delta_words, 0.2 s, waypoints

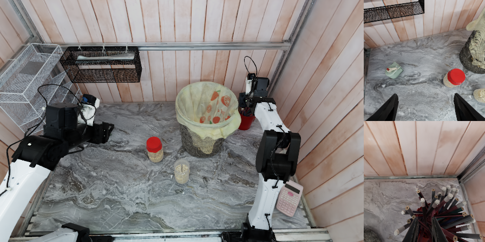R 312 685 712, 7 62 78, 100 -7 -3, 20. L -287 551 440, 19 59 78, 97 1 -24, 74. Camera 885, 0 77 64, 100 1 0

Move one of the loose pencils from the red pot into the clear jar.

R left 5 down 11 away 21 ccw 3 close 1 L right 0 open 1
